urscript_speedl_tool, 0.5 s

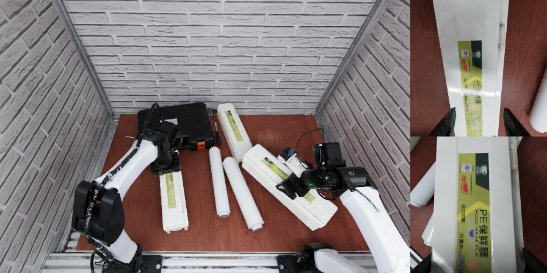R 296 683 352, -35 84 41, 76 0 65, 87. L -131 745 419, 7 99 14, 98 -9 18, 52. Camera 885, 1 78 62, 100 -1 0

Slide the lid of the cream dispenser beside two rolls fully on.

speedl(in_tool([0.000, 0.000, 0.000, 0.00, 0.00, 0.00]), a=5) # right
rq_move(55) # right
speedl(in_tool([-0.028, 0.007, 0.005, 0.06, -0.01, 0.03]), a=5) # left
rq_move(13) # left
